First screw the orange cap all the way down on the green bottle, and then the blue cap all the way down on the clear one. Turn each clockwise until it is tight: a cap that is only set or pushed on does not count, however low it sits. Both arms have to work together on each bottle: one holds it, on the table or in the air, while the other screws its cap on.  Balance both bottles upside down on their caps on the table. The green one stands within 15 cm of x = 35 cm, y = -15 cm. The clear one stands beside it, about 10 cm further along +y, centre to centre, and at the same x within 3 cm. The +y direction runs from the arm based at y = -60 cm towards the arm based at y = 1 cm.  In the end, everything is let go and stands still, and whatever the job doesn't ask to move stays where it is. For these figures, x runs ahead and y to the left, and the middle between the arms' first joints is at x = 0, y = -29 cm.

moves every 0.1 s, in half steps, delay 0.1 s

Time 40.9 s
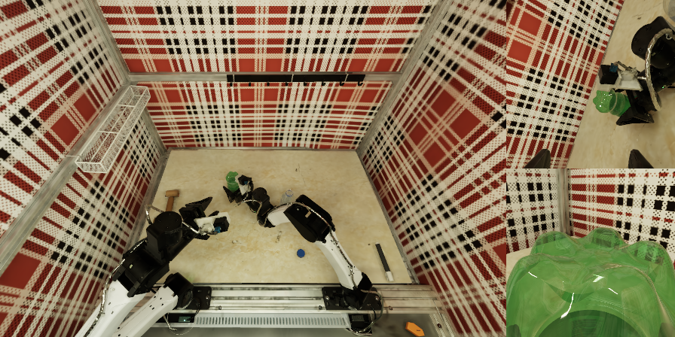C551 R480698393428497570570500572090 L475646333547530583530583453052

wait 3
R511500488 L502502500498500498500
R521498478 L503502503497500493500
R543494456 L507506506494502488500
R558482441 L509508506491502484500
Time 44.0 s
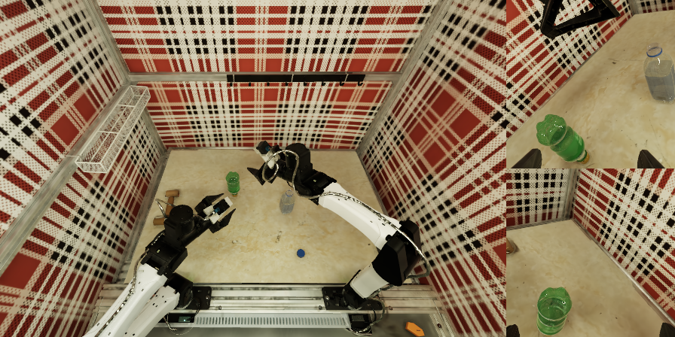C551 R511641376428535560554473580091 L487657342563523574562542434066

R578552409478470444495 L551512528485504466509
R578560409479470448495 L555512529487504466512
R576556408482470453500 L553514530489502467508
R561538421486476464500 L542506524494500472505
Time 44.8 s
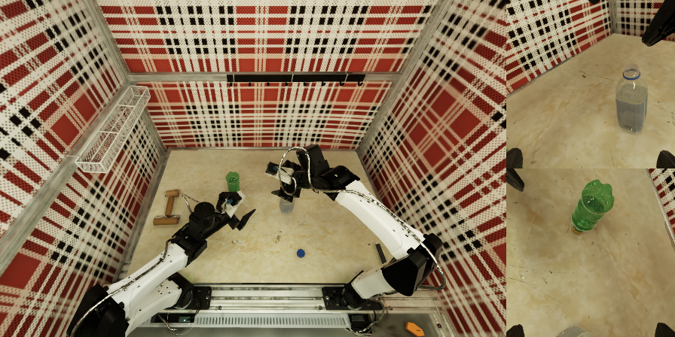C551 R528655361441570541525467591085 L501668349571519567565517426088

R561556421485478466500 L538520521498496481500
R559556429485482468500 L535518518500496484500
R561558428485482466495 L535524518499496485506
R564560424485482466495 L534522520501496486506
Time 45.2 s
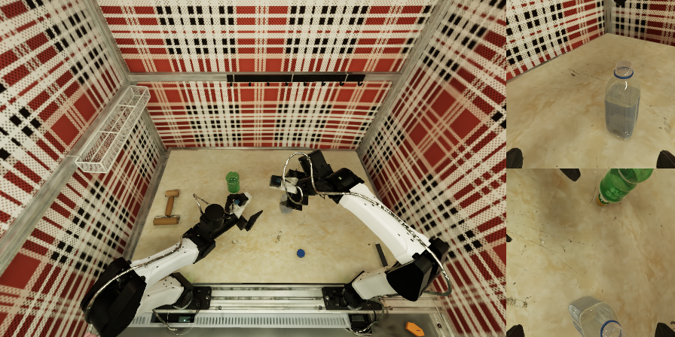C551 R534663353450581532510469594083 L508675351573518566566510425090

R561554430487482468500 L533520518501496486500
R561558428485482468500 L533526516501496488500
R562562426485480466500 L536526514503496488500
R557558427485482468500 L532522513502496490500
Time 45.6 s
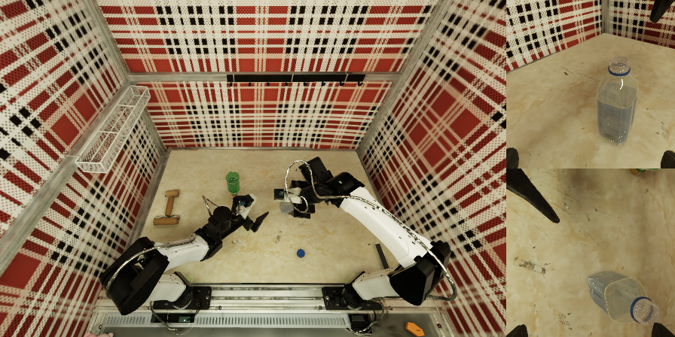C551 R541670347459588525499472596081 L514681353574516566566506425093

R556562422485480468500 L532528513502496490500
R554562422485480468500 L533524516502496490500
R548560423484480470500 L533524516502496490500
R544564422482480469500 L535524516502496490500
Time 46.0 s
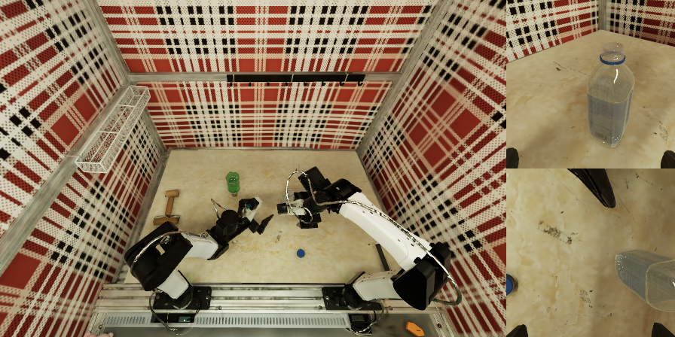C551 R548681339473595517486479597081 L519690353574517565565504424093

R542566423482480469500 L537514519505496489500
R542566423482480469500 L538508521507496489500
R539562427484480472500 L532506520507496489500
R535552434485484476500 L527502516506496491500
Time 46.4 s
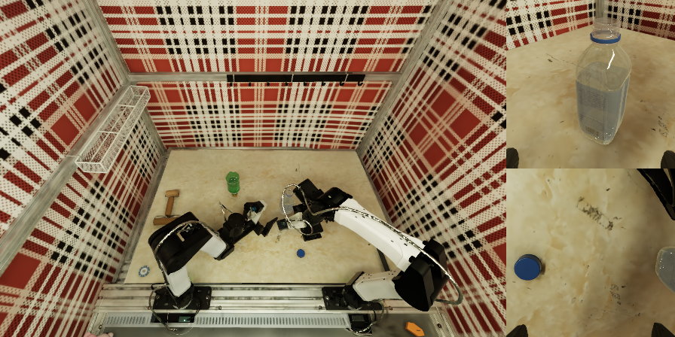C551 R551691331485599509474487596081 L524696355574516565565502424093

R534546440486486478500 L523502515504496493500
R530538449488488481500 L522500513504496493500
R527530455487490485500 L518500512503496495500
R524526458489492487500 L516504512
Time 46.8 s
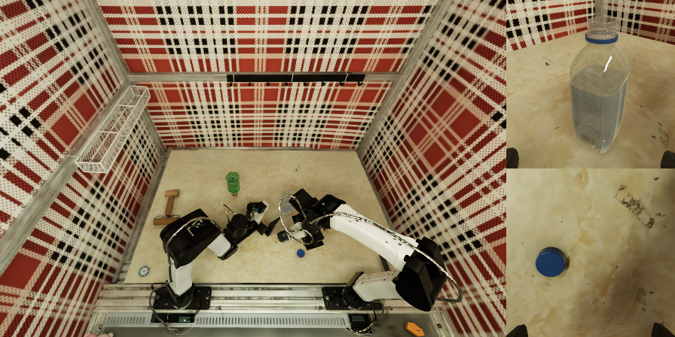C551 R553697327493600506467492594081 L527697355575513565566502425093

R523526460489494487500 L512504511
R524526458487494487500 L514506511
R523524460487494487500 L512508509
R523526462487494487500 L514508509
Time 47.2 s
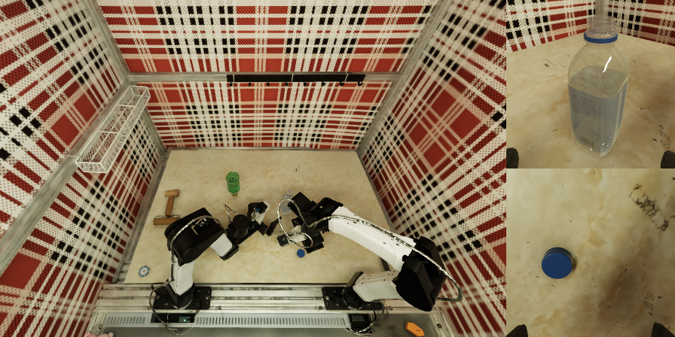C551 R554699325495600505465494594081 L528698356574512566566502425093

R523526460487494487500 L512508509498498498500
R523522462486496489500 L512504509
R522516466488496491500 L508504508
R522512468488498491500 L508504508
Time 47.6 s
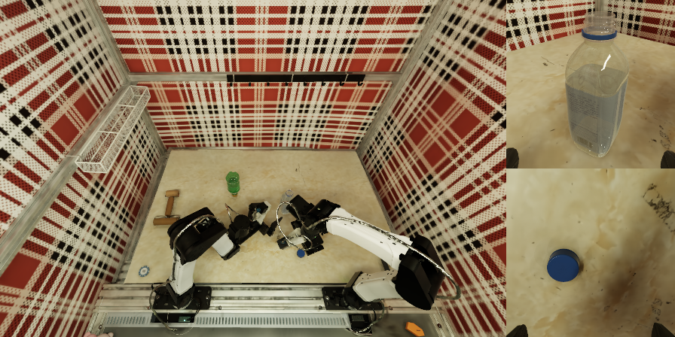C551 R554701324497600504463495593081 L528698356574512566566501425093

R522512468488498491500 L508504508
R522510468488498491500 L508504508
R522510468488498491500 L505504505
R519508471489498493500 L502502502
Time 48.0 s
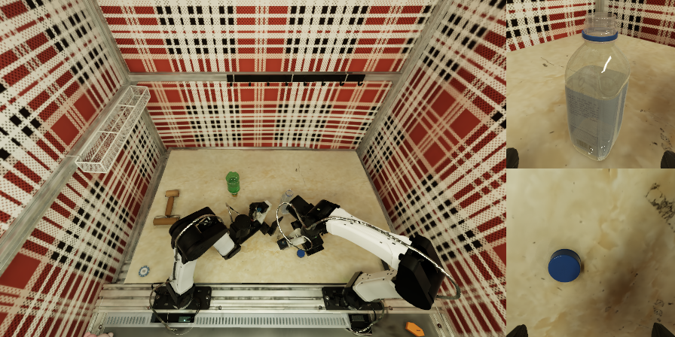C551 R555702323499600503463497593081 L529698357574512566566501425093

R514504476491498494500
R507500485495498497500
R502498490
R501498496
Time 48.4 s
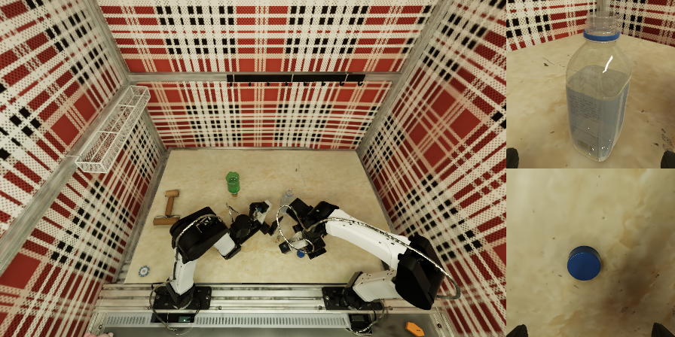C551 R557703320502600499462502593081 L529698357574512566567500426093

hold
hold
hold
R496510499 L511510505502500498500
R495522497501502504500 L522518511
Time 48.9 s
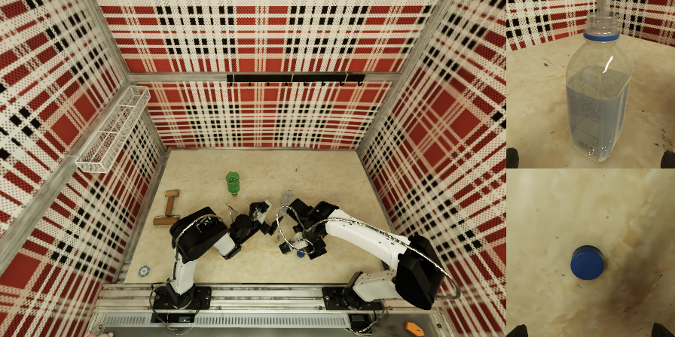C551 R557703320502600498462502592081 L529698357574512566567500426093

R491544496 L540530523505500495500
R482556498505502507500 L549530529508498494500
R480542506506502508500 L537516525508498492500
R477538511506502508500 L532506524506498493500
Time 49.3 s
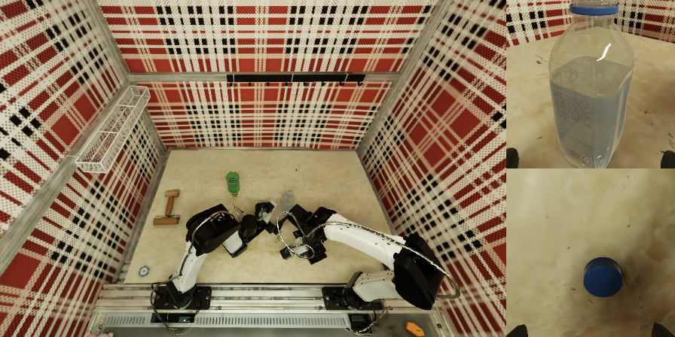C551 R558710317503600497461504592081 L537706361574510566567501425093

R478534516506504508500 L527494525506498493500
R483538513505504505500 L528496529506498493500
R485536511503504505500 L525504524
R485528511503504505500 L520512519
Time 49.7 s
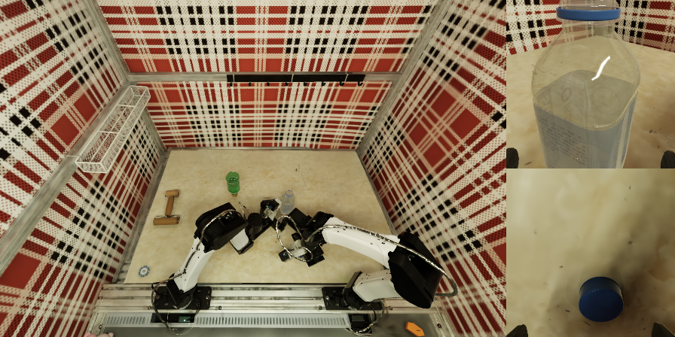C551 R557715317501600498461502592081 L542705366574505567567501426093

R487522511 L517510516500500500500
R490518510 L513510513
R490516508 L510516508
R492518508 L508518508
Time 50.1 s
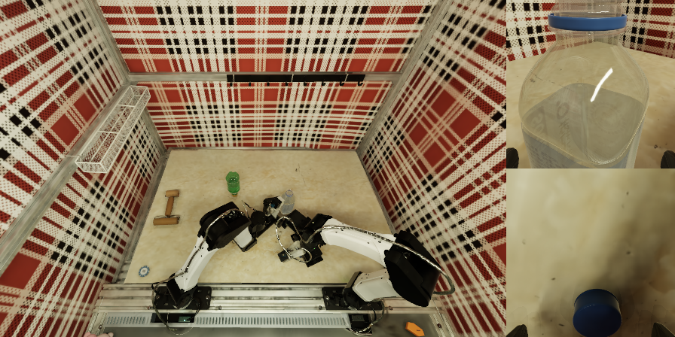C551 R556717318500600499461501592081 L545704368574502567567500426093

R492518506 L510520510497500503500
R492518506 L512520511
R492514506 L506520508
R492512506 L502518502
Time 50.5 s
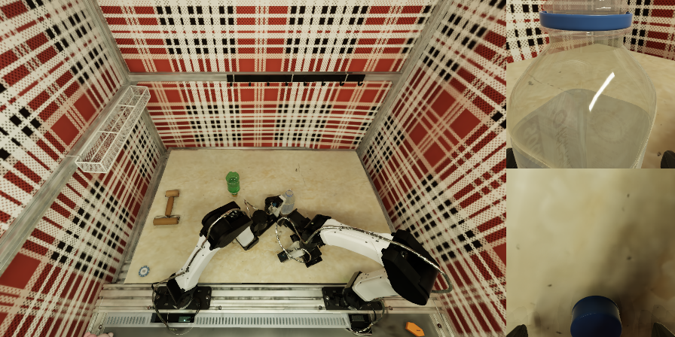C551 R556718318500600499461500592081 L546705370574501567567500426093

R495510505 L498516500
R495510505 L498516500
R495508505 L498516500
R495508505 L498516500
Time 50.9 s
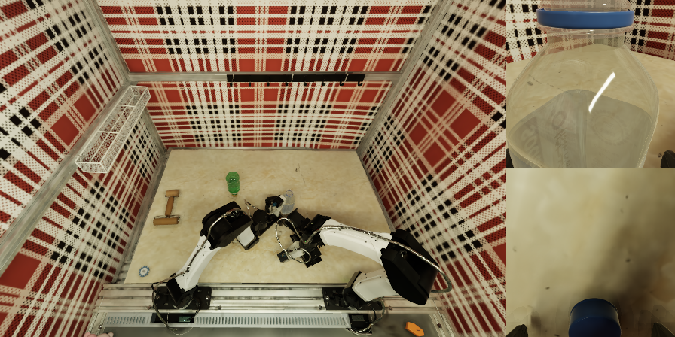C551 R556719318499600500461500592081 L547705370574502567567500426093

R495506503 L498514500
R497502503 L498512500
L498508500
L498506500
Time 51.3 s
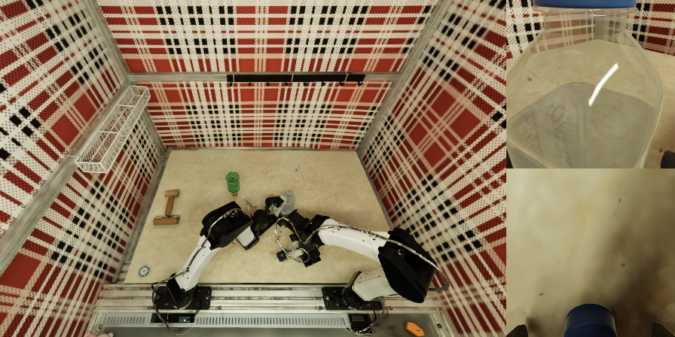C551 R555719318499600500462500593081 L546706370574504567567501426093

hold
hold
hold
hold
R500500500500500498460 L498500500500500500460
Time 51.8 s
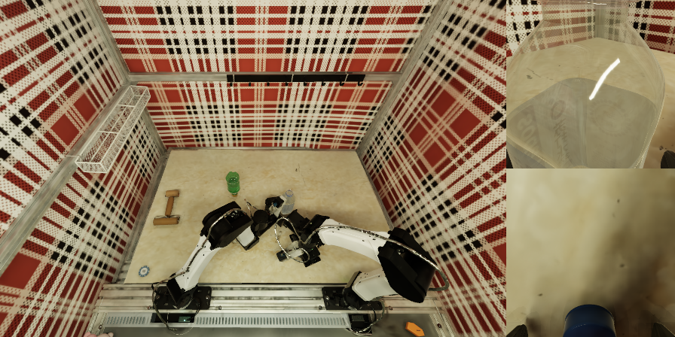C551 R555719318499600500462500593081 L546707370574504567567501426093

R500500500500500500460 L500500500500500500460
R500500500500500500460 L500500500500500500460
R500500500500500500460 L498500502500500500460
R500500500500500500467 L498500500500500500460
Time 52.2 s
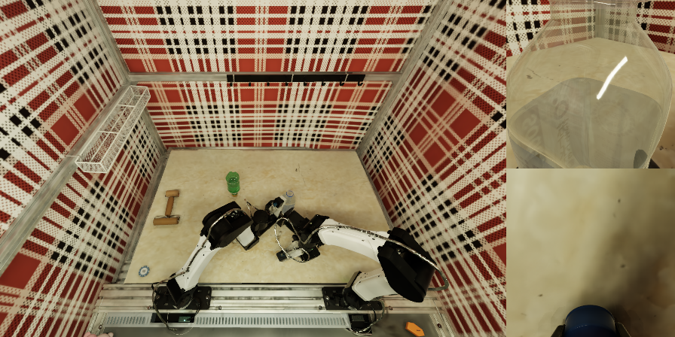C551 R555720318499600499462500593032 L546707370574504567567501426058

R500500500500500500470 L500500500500500500460
R500500500500500500470 L500500500500500500460
R500500500500500500470
R500478500 L500482500
R500458502 L500464500
R492438506511492505490 L491448496508500508490
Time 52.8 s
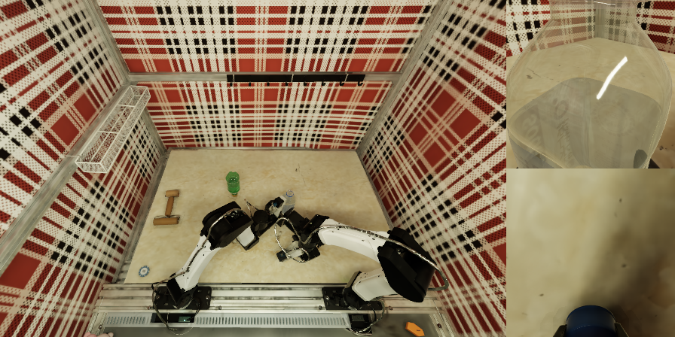C551 R556719318500600499462501593031 L546707370574504567567501426058

R485424513526486514490 L479434493517498514490
R482428514535480518490 L470428489528498521490
R484436517541476517490 L466434488535498526490
R485448521544476516490 L461444489540498532490
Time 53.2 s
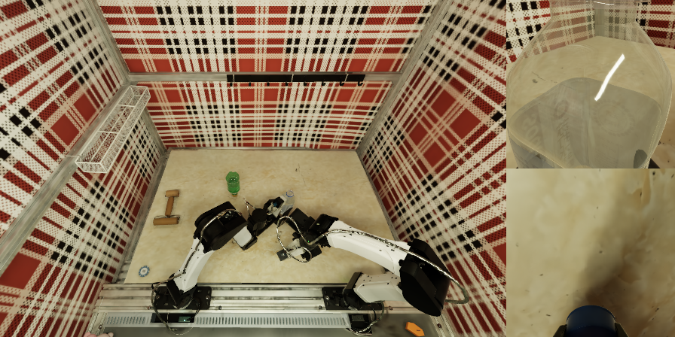C551 R552708319490599511457485589031 L543702367574507567566512426058

R484454525546476514490 L459452491542498534490
R480448532547476517490 L457450490544498534490
R473442537551474520490 L457446490544498532490
R471436539553474520490 L456440488544498532490
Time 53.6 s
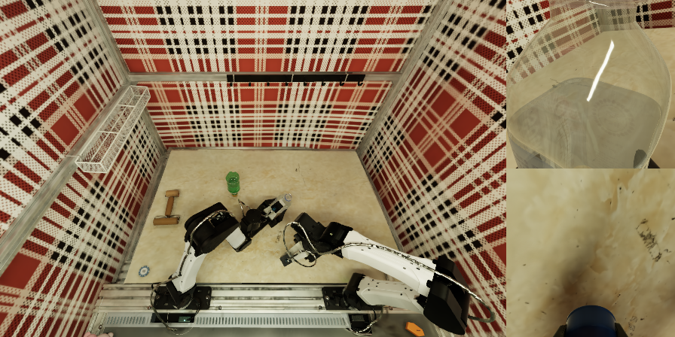C551 R551703320481595526449468580031 L537700365572509568563532429058

R467434538553474520490 L454438488546498533490
R465430539552476522490 L452440485546498533490
R465426539554476522490 L450442485544498532490
R465424539554476524490 L452446485544498534490
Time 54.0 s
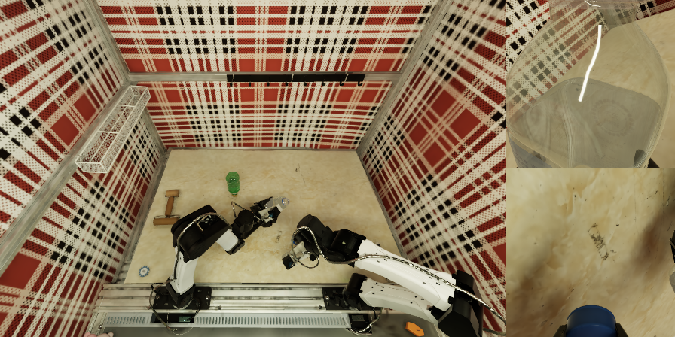C551 R546694324466584543443445562031 L528694362570509570554557439058

R463420539556476525490 L452446485544498534490
R461418538555476527490 L454448486544498534490
R461416538555476527490 L456452486544498534490
R461416536555476527490 L458456484542498534490
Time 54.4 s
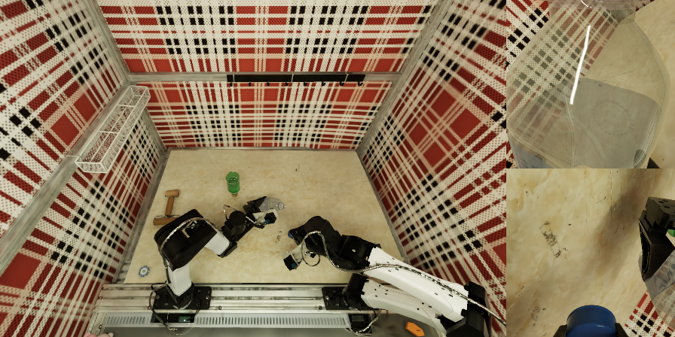C551 R542687327452569554443429541031 L521689360568508573543576451058

R463418535554478526490 L462458485538498531490
R471426530546482525490 L472462490531500525490
R473430527540484523490 L475466492528500521490
R476432523536486522490 L479470493525500518490
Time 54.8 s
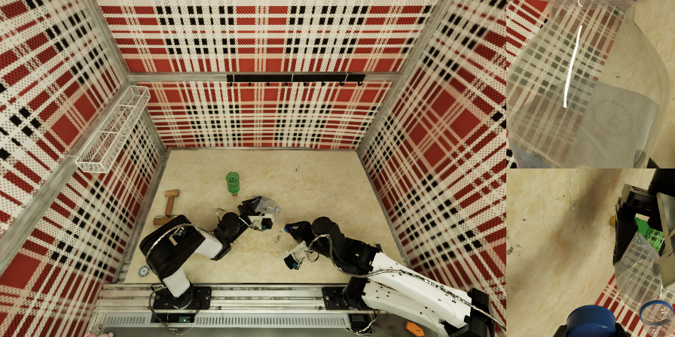C551 R539681329442557559445420523031 L516686358567507574533587462058

R479436520534488522490 L482474490521502515490
R482440516530490521490 L486472491520502513490
R484444515527492518490 L490470492516502510490
R486444515527494518490 L490472492517502508490
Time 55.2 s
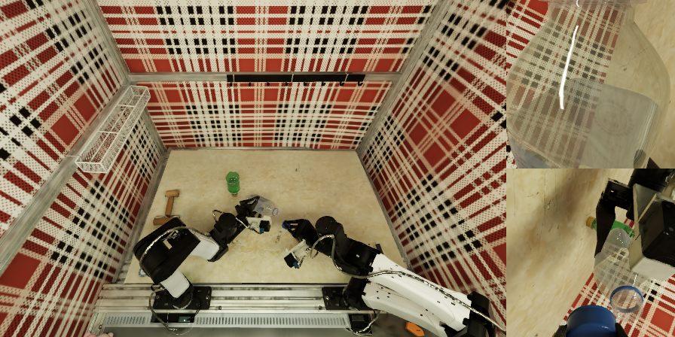C551 R536678331435548560448415512031 L514685358566507575526592469058

R488444516527494518490 L488472491517502508490
R491448514525494518490 L485474493515502507490
R493450513523496515490 L491472494513502505490
R493454511519498515490 L495472495510502500490
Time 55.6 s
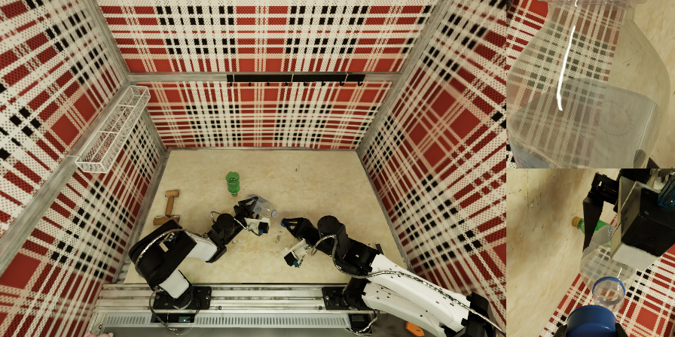C551 R535675332432542560451413505031 L512684357565507575521594474058

R496460509516500512490 L499478494508502500490
R498464510514500511490 L499480494506502499490
R498466508514502511490 L499480496506502499490
R498466510512502511490 L499480496505502497490
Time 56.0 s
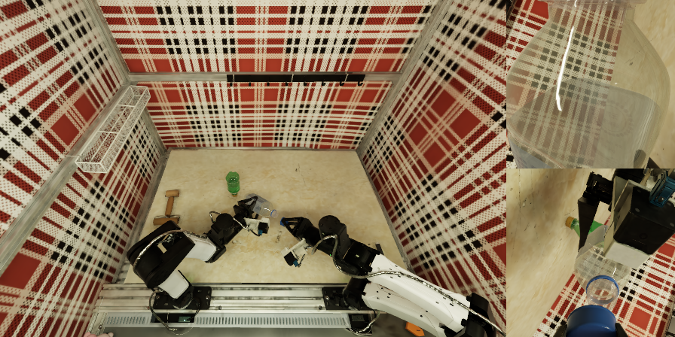C551 R534674332430540560452412502031 L511684357565506575520595475058

R500468508510502508490 L499480496505502497490
R500476508509502506490 L501488496
R501484504505502505490 L500494498
R501490504
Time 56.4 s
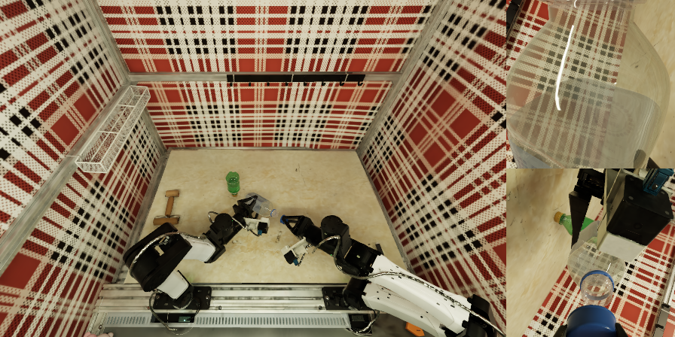C551 R534671333429534562456410498031 L511681357566504575520595477058

hold
hold
hold
hold
